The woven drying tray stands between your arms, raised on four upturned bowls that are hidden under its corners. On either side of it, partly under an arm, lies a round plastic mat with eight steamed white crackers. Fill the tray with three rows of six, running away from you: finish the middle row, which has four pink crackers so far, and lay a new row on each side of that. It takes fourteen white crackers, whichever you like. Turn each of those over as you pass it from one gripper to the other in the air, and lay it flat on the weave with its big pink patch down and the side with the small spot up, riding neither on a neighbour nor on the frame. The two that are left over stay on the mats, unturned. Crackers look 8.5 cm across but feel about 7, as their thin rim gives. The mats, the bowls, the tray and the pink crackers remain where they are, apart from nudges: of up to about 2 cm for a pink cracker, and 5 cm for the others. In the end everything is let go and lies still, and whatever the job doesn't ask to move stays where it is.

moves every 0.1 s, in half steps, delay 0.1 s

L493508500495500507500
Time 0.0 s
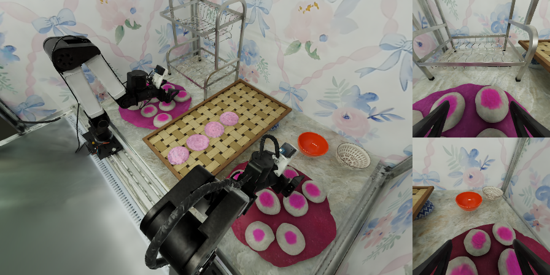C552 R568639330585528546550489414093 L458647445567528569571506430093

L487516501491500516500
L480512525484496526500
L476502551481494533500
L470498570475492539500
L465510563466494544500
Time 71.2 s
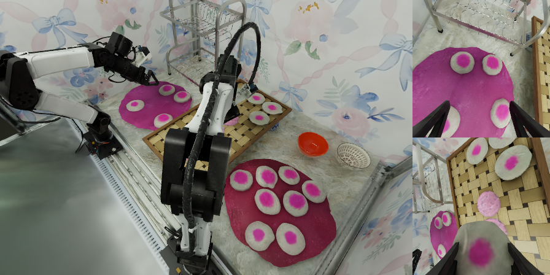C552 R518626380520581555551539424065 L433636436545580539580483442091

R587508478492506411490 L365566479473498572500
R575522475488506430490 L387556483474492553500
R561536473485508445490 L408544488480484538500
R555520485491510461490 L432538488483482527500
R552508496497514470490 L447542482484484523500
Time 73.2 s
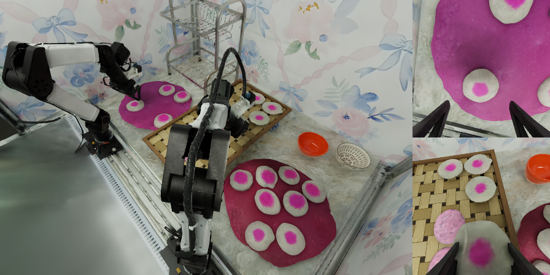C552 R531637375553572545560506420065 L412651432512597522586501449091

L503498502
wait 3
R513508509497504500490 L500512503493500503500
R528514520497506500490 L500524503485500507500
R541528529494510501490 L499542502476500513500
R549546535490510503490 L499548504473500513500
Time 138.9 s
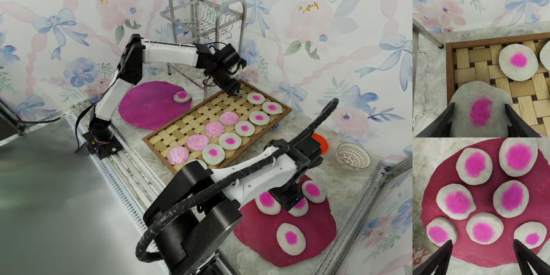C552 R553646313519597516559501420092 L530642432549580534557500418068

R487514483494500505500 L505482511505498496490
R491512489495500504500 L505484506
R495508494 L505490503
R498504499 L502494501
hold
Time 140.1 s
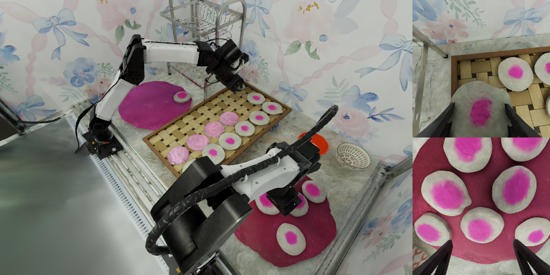C552 R551653310510599507559500419092 L536638437554575539559500419068

R505534506490498525500 L541558539500496500490
R501538506491500523500 L536570533
R498530506494500518500 L520566517498498506490
R497522505497500515500 L511558505497500508490
R501506508500500510500 L498544496497500508490
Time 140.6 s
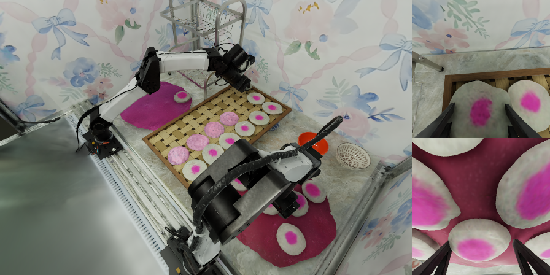C552 R552662309496600498559500419092 L544647444554574541561499421068

R503498510503500507500 L498530496498500506490
R501498508 L498522496
R501498508 L498522496
R501498508 L498522496
R501498508 L498522496
R501498508 L498522496
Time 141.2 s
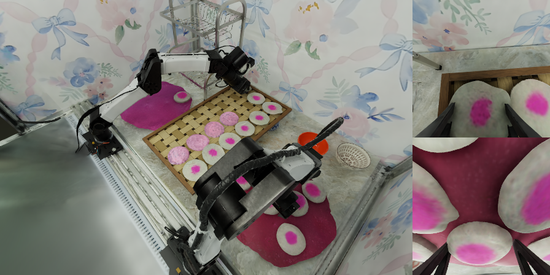C552 R552662310494600497559501419092 L544648444554574541561499421068

R501498508 L498522496
R501496506 L496522495
R500496503 L495516497
R499496502 L497506498
L497504498
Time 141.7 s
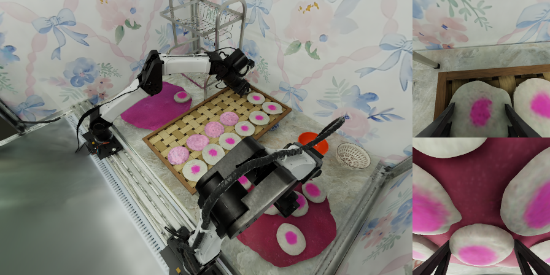C552 R552663311493600499559503419092 L544650444552575540561500421068

L497504498
L496504499
L497504500
L497504498
L497504498
L496504499
L497504500
L496504499
L497504498
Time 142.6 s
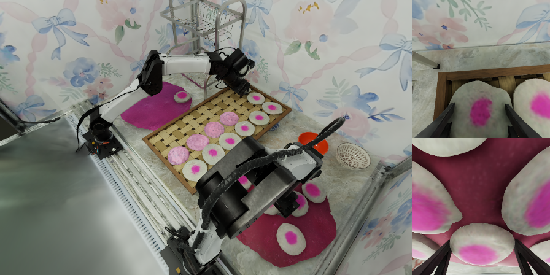C552 R552662310493600499559503419092 L544650444553575540561500421068

R502498501501500498462 L497504498499500502514
R502498501501500498462 L496504499499500502513
R502498501501500498480 L497504498498500503510
R502498501500500497485 L498504496
R502498501500500497486 L498504496
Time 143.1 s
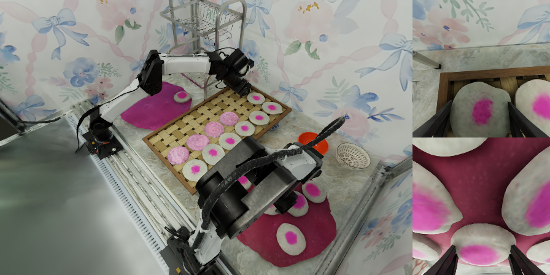C552 R552662310492600499559503419069 L543650444552575541562500421079

R503498500500500497486 L500504497
R503498500500500497486
R506466509509500487490 L500464486494500491500
R512434518517500476490 L500426476487500483500
R522394548537504458490 L481382444467496474500
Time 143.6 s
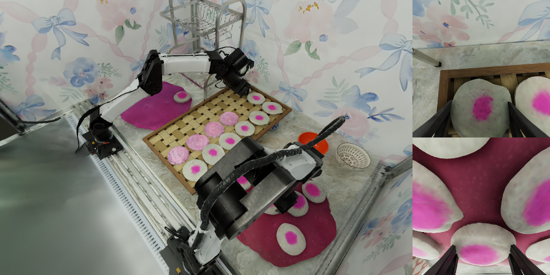C552 R553658311497600502559503419069 L542650443551577539561499421079

R529374573552508448490 L465338418447490467500
R520380596564512452490 L454312396432486461500
R513392610570514461490 L454304386424482458500
R504402618577514471490 L446336376417482468500
R500402628584512479490 L443374370412482479500
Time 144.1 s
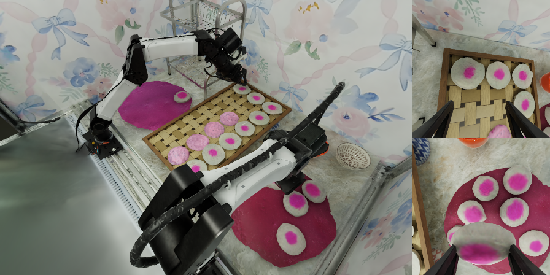C552 R555634325529589536558513420069 L533625428560579515566463435079

R490396631590510488490 L441400367409484489500
R482388632593506493490 L437410364407484495500
R467386629596500500490 L434406365408484501500
R453386624597494505490 L433398366410484502500
R437386612596486514490 L433396366411486508500
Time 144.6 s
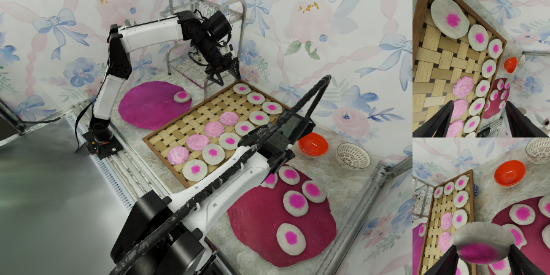C552 R549619346534560572557548433069 L522614407559579481573438471079

R425384601595480519490 L433400366410486512500
R406384583590474525490 L434406369413488519500
R391386570588466528490 L435408370415490523500
R376398549580460530490 L438414374420492526500
R366408532571456531490 L441416379423494529500
